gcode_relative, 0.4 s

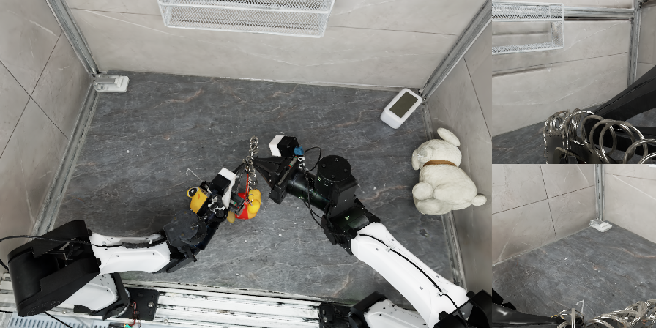R 290 -17 273, 46 88 -15, 87 -48 -13, 1. L 283 17 250, 88 -46 15, -45 -89 -7, 2. Camera -47 -12 924, 46 2 -89, 8 -100 1

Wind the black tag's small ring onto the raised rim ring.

T1 G91 G1 X2.7 Y-0.9 Z-2.5 A5.1 B11.0 C2.5 S0.0
T2 G91 G1 X-0.2 Y-0.2 Z0.1 A0.0 B0.0 C-0.2 S0.0
